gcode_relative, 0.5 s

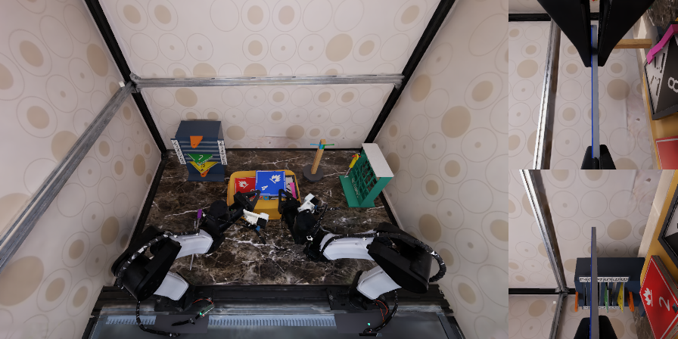R 320 -50 201, 96 27 0, 0 0 -100, 5. L 319 44 201, 69 -73 0, 0 1 -100, 5. Camera -123 54 879, 64 0 -77, -1 -100 -1

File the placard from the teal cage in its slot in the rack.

T1 G91 G1 X0.5 Y0.9 Z-0.4 A0.3 B0.1 C-1.0 S29.9
T2 G91 G1 X-0.6 Y-0.3 Z-0.6 A0.0 B0.0 C0.0 S0.0
